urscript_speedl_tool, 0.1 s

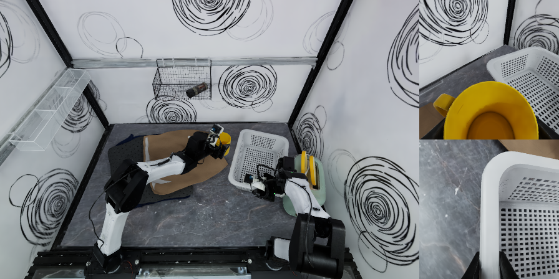R 198 788 385, -47 83 31, 27 -20 94, 19. L 53 708 589, 65 32 69, 72 0 -69, 79. Camera 881, 0 76 65, 100 0 0

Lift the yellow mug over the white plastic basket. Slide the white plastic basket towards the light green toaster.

speedl(in_tool([0.000, -0.009, -0.005, 0.01, 0.04, -0.01]), a=5) # right
rq_move(255) # right
speedl(in_tool([0.007, 0.064, 0.010, -0.15, -0.06, 0.02]), a=5) # left
rq_move(149) # left
